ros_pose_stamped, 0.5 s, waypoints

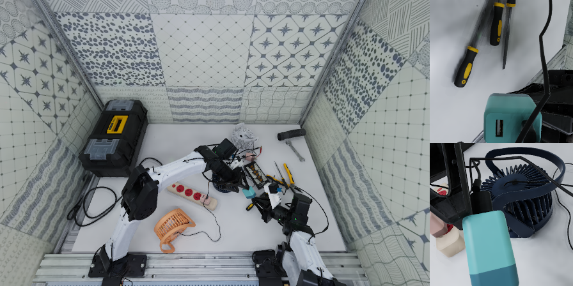R 223 -221 97, 61 71 -34, 62 -70 -34, 6. L 256 -165 134, -30 -66 -68, -14 -68 72, 49. Camera -100 -50 884, 62 0 -78, 0 -100 0
right_pose: {position: {x: 0.2229, y: -0.2211, z: 0.0966}, orientation: {x: -0.795, y: -0.198, z: -0.469, w: 0.331}}
right_gripper: {position: 0.0056}
left_pose: {position: {x: 0.2563, y: -0.1651, z: 0.1342}, orientation: {x: 0.909, y: -0.125, z: -0.113, w: 0.381}}
left_gripper: {position: 0.0495}

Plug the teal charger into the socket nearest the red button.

right_pose: {position: {x: 0.2229, y: -0.2191, z: 0.0986}, orientation: {x: -0.789, y: -0.208, z: -0.469, w: 0.338}}
right_gripper: {position: 0.0000}
left_pose: {position: {x: 0.2583, y: -0.1831, z: 0.1302}, orientation: {x: 0.906, y: -0.132, z: -0.100, w: 0.388}}
left_gripper: {position: 0.0493}
